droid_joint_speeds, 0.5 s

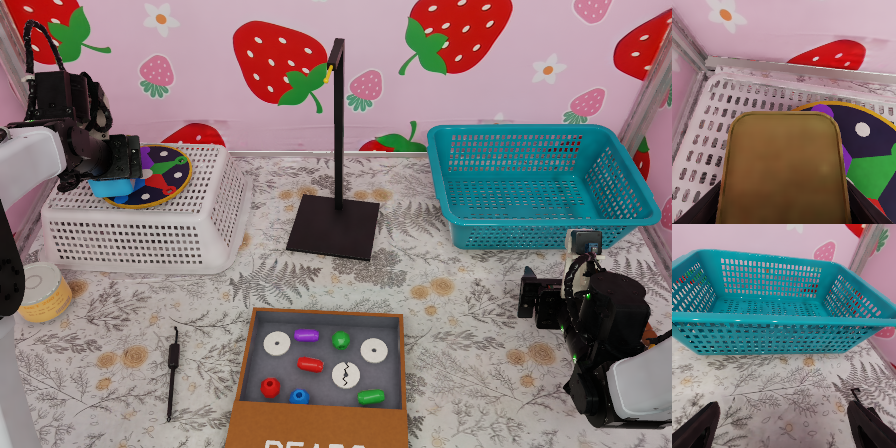R joints -1 91 14 59 7 -5, 366 -330 93, 94 -13 -31, -10 -99 11, 95. L joints 7 120 97 -22 0 1, 562 379 141, 69 9 -72, 12 -99 -1, 77. Camera -119 0 714, 69 1 -73, 1 -100 0

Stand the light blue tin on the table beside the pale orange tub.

[0.00, 0.00, 0.00, 0.00, 0.00, 0.00, 0.00, 0.01, -0.04, 0.22, -0.27, 0.02, -0.01, 0.40]
